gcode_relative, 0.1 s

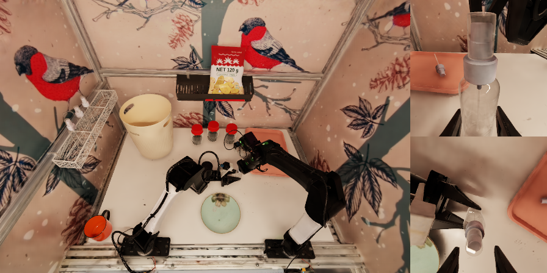R 322 -130 142, 25 10 -96, 50 -87 4, 39. L 335 -114 46, 6 -100 -3, -100 -6 -2, 36. Camera -153 78 916, 66 -1 -75, 1 -100 3

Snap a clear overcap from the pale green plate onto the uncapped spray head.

T1 G91 G1 X-0.5 Y-0.3 Z-0.2 A-0.1 B0.2 C0.0 S40.2
T2 G91 G1 X0.0 Y0.0 Z0.0 A0.0 B0.0 C0.0 S14.0
